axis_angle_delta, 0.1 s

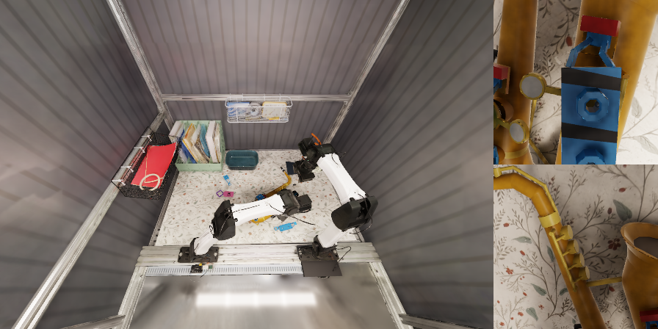R 326 -227 234, 17 8 -98, -96 -22 -19, 50. L 183 -96 159, 42 6 -90, -69 -62 -37, 28. Camera -125 54 897, 63 0 -77, -1 -100 -1

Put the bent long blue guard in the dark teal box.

right position: 0.0 0.0 0.0; rotation: -0.25 0.97 0.06 0.1; gripper: 5.0
left position: 0.0 -0.8 0.2; rotation: -0.45 -0.58 -0.68 1.5; gripper: 3.0
